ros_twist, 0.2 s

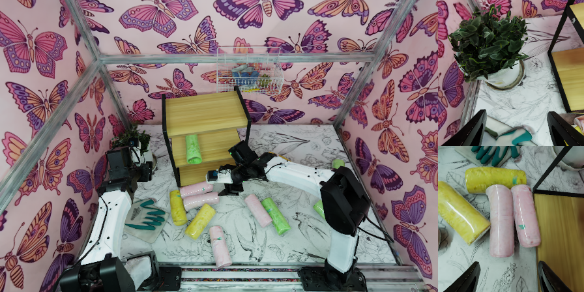R 295 74 121, 4 65 -76, 97 17 20, 65. L 334 377 201, 75 15 -64, 7 -99 -15, 67. Camera -129 66 867, 64 1 -77, 0 -100 -1

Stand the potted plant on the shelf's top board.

right_twist: {linear: {x: -0.003, y: 0.001, z: -0.006}, angular: {x: -0.01, y: 0.02, z: 0.00}}
right_gripper: {position: 0.065}
left_twist: {linear: {x: 0.000, y: 0.001, z: 0.003}, angular: {x: 0.00, y: -0.03, z: -0.01}}
left_gripper: {position: 0.068}
